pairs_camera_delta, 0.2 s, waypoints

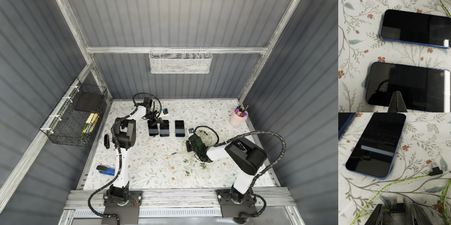R 144 200 968, -21 -15 97, 96 -22 17, 39. L -53 72 1025, 63 41 66, 16 76 -63, 0. Camera 894, -1 -63 -77

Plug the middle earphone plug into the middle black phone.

R: position x=+0 y=+2 z=+1 rotation rx=-0.2 ry=+0.1 rz=-0.1 grip=+1 | L: position x=+0 y=+0 z=+0
